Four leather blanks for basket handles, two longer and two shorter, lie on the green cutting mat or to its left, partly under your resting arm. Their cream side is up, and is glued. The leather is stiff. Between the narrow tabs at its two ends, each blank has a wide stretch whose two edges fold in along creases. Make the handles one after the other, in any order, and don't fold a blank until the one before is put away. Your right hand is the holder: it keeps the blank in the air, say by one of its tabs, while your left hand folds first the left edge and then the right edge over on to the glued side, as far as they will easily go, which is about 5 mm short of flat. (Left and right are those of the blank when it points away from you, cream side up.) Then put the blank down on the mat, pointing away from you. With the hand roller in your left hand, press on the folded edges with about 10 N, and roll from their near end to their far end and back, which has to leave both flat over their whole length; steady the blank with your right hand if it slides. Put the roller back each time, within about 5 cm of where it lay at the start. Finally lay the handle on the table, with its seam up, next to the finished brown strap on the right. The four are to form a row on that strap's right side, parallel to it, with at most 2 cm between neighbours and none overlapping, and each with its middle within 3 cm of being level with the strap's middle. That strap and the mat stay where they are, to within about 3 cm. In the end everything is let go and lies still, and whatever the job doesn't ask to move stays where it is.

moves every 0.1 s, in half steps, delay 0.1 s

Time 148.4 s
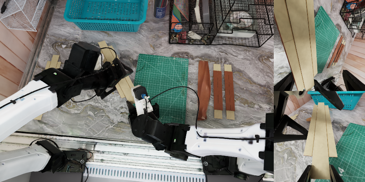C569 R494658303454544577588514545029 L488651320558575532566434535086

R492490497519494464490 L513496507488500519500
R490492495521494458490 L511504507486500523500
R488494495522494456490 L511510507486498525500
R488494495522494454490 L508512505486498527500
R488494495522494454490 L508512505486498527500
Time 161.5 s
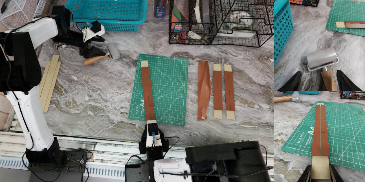C569 R512681285493542590600499508029 L463671367578562511514500401064

L497516514512464501500
L497502506512458501500
L498492502512462503500
L502490498512466505500
L500500502510476505500
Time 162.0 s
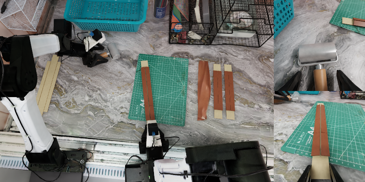C569 R512681285493542590600499508029 L464679362575561524534496406064

L498508502508482505500
L495506512510488505500
L495506510508492505500
L495504506507494507500
L494504504505494508500
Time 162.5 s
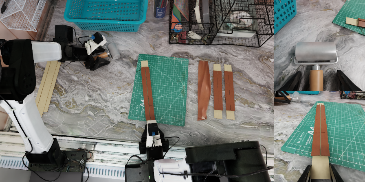C569 R512681285493542590600499508029 L464681362574560529539497408064

L494506501503496508500
L496506498503496508500
L496506498503496508460
L496504498503496508460
L496502498503496506460
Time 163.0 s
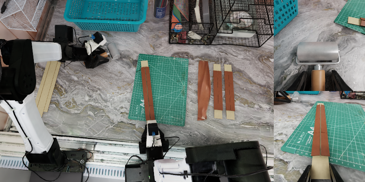C569 R512681285493542590600499508029 L464681363573561531540499408025

L497502494500498504475
L498502496500498504478
L498502496498500504478
L498502496498500502478
L495494486486498505490
